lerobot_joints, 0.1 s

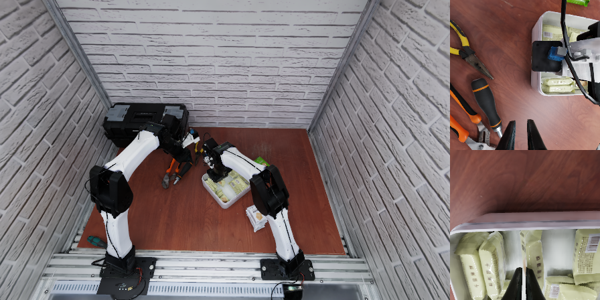R joints 37 126 105 -61 0 -3, 371 -31 57, 11 9 -99, 63 -78 0, 3. L joints -18 116 109 -67 22 25, 408 104 156, 12 -43 -89, -73 -64 21, 16. Camera -114 -57 900, 61 0 -79, 1 -100 1
{"right_j1.pos": 37.0, "right_j2.pos": 125.7, "right_j3.pos": 105.4, "right_j4.pos": -60.8, "right_j5.pos": 0.2, "right_j6.pos": -2.6, "right_grip.pos": 3, "left_j1.pos": -18.0, "left_j2.pos": 115.9, "left_j3.pos": 108.6, "left_j4.pos": -66.6, "left_j5.pos": 21.5, "left_j6.pos": 24.8, "left_grip.pos": 18}

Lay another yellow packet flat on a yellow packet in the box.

{"right_j1.pos": 34.2, "right_j2.pos": 127.0, "right_j3.pos": 105.8, "right_j4.pos": -61.1, "right_j5.pos": -0.5, "right_j6.pos": -6.2, "right_grip.pos": 3, "left_j1.pos": -18.0, "left_j2.pos": 115.9, "left_j3.pos": 108.6, "left_j4.pos": -66.6, "left_j5.pos": 21.5, "left_j6.pos": 24.8, "left_grip.pos": 17}
